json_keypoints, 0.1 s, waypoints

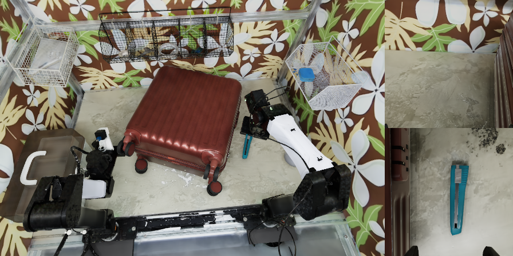R 304 -276 164, 32 -10 -94, -35 -94 -2, 49. L 352 288 135, 99 -9 -15, -8 -99 8, 91. Camera -112 -14 888, 53 -3 -85, -7 -100 -2
{"right": {"points": [265.6, -263.6, 276.4, 316.5, -243.1, 164.2, 292.3, -308.0, 162.8]}, "left": {"points": [234.2, 298.3, 152.4, 348.2, 232.6, 139.1, 356.7, 343.0, 130.7]}}

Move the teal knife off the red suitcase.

{"right": {"points": [281.7, -267.8, 202.3, 338.0, -247.3, 92.6, 312.4, -312.3, 89.6]}, "left": {"points": [234.2, 298.3, 152.5, 348.2, 232.6, 139.2, 356.7, 343.0, 130.8]}}
